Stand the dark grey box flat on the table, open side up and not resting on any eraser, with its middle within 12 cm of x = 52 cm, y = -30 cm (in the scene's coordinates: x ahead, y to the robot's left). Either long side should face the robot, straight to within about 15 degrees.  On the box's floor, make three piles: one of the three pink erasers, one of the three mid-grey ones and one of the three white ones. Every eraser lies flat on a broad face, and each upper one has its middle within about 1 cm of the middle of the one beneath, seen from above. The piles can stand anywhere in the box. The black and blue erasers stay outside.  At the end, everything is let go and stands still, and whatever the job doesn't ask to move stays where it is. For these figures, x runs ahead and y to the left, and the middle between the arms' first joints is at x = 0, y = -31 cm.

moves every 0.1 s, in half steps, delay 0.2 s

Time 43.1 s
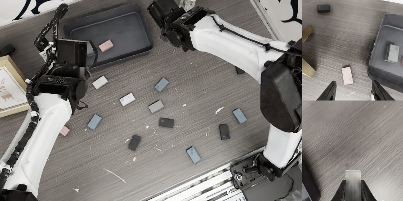C577 R524672347515583554597498475021 L437669311459579545577504564055

R419484503504474502504 L482478486512484503500
R418484498502472501500 L484480496512482503500
R414484503502472501490 L487486501513482501500
R399482508502468501490 L487500501512480503500
R418484500502474501504 L489502500507482503500
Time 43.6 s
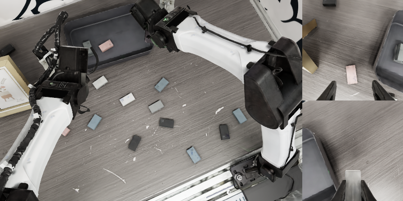C577 R510672348507583555599499489021 L435673308456579543573503568055

R418488494503472499500 L491518496504484502500
R417492496501470498490 L493530495500486500500
R400492501502466501490 L493536495498486499500
R420490499502472501504 L493526495498488499500
R422502493502470501500 L493526495498490499500
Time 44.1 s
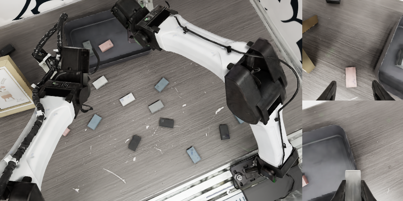C577 R495672350499583556600499503021 L435676309454578542568501573055

R427512493500470500490 L494524498499492497500
R421518497502468501490 L494526500498494495500
R432512497504472502504 L494524500498494495500
R448512495503476503500 L496520498498494495500
R459508500507478505490 L498514499500496496500
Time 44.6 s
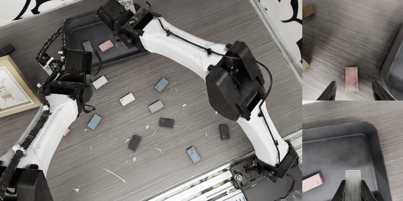C577 R484677350492584554598498518021 L434683308454580538566502575055

R466508503506480507490 L502512501
R471514501507482505504 L499510502
R477516499505484504500 L498512499499496497500
R476506501505488504490 L497512497
R477504503505490504490 L498510495497496497500
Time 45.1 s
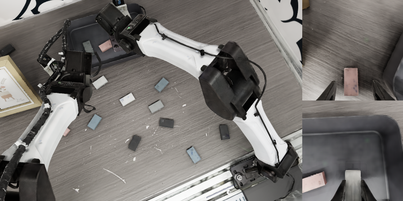C577 R481682349487584553596498527021 L434686309456581538566501575055

R478504501505492504504 L497508497
R480510500505492504500 L497506497
R483514499503494503490 L497508497
R483512499503494503490 L497506497
R483504499503494503490 L497504497
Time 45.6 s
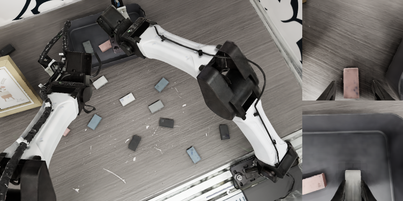C577 R480684349485583553596498529021 L434688308457582537566501575055

R483498499503494503504 L498502495
R483496499503494503500 L498502495
R483496499503494503490 L498502495
R483496499504494502490 L498502495
R487498499 L498502495
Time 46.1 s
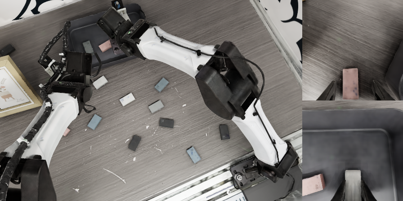C577 R479686349485583553596499529021 L434688309457582537565500576055

R490498498502496501504 L498502495
R492498499502498501490 L497502497
R494498498500498500493
R494498498500498500493
R496498498500500500493
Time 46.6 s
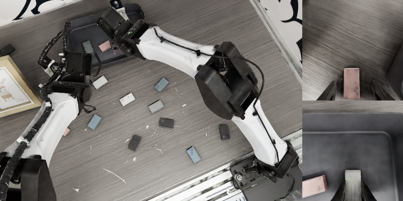C577 R478685349484583554595499531021 L434689308457583536564500577055

hold
R499496502
R499494502
R499494502
R499494502
hold
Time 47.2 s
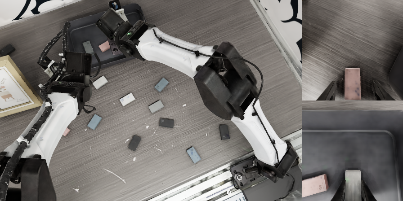C577 R478686349483583554595499532021 L434689308456583536564501577055

hold
hold
hold
hold
hold
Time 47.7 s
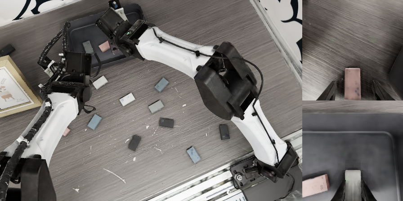C577 R478685349483583554595499531021 L434689308456583536564501577055

R502498501500500500520 L500498500500500500460
R502498501500500500520 L500500500500500500460
R502488501500500500513 L500498500500500500478
R500476500 L502496501500500500493
R499446502 L502492501500500500493
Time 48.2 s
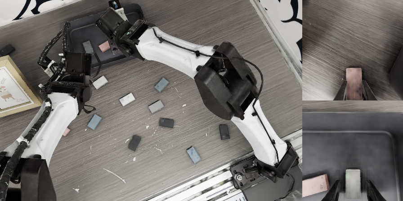C577 R478685349483583554595499531039 L434689308456583536564501577021

R500422500 L502488501500500500493
R503430499 L501486503
R507426479502498501500 L500476504
R511420459502496501500 L500464504
R509408452504494502500 L500460504
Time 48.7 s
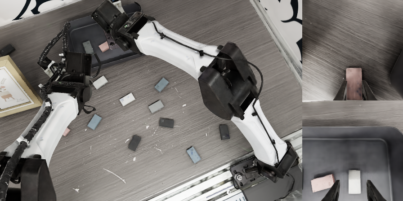C577 R477678350483583554595499531039 L434689307456583535564502577021

R508416434507492505536 L502446510504510500490
R511440422507492505536 L505436515507518499490
R516466411506492502519 L506422518509526499490
R506474440507496505500 L507424518512524498490
R502470444510496508500 L513426521512528498490
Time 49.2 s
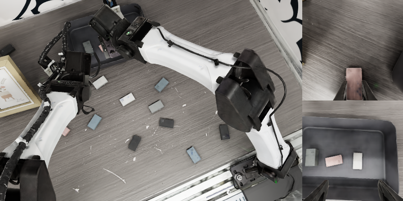C577 R478670337481583552593498537075 L434688307457584533567505574021

R504466443511496511500 L519434523510532498490
R511464428511496509500 L521436526510536498490
R501460446511498511500 L519440523510530498490
R497460445512498512500 L521440528512530496490
R503466441511498511500 L525440534512534496490
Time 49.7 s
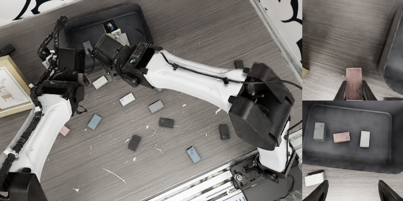C577 R479670322479583552590496542076 L435681309462584540578505563021

R514474426510496508500 L529438540514538497490
R508470445509496510500 L526436537515530495490
R505474446509498510500 L527432544517532496490
R506482444511498511500 L531430550519534495490
R513494432509498510500 L534426558521538496490
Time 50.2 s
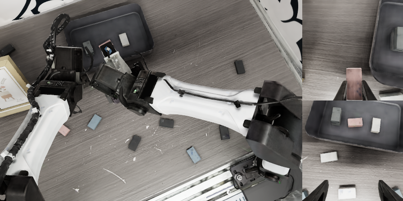C577 R479669307474581552588497548076 L438680311470585544587506549021

R510490446507498509500 L528430551521530496490
R505510474508498512500 L532434553519532495490
R503532497510498513500 L538438559520538493490
R508550501509498510500 L542438565522540494490
R503558503510498508500 L547450570519548495490
